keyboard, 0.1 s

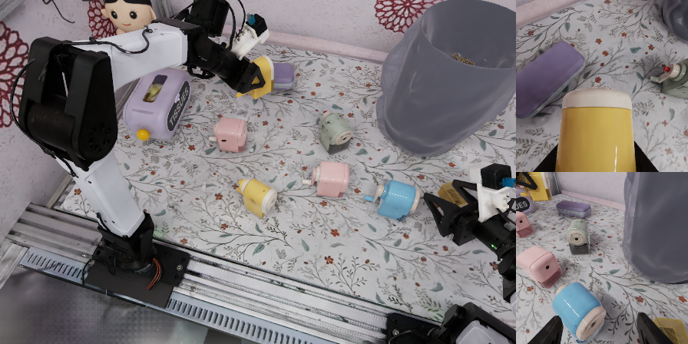R 344 559 296, -37 34 86, 92 0 40, 65. L -23 540 597, 57 73 38, 61 -6 -79, 48. Camera 695, -2 85 53, 100 2 0

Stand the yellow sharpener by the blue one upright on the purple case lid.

R> d23 f9 s2 e2 L> a4 f3 w20 q8 j1 x17
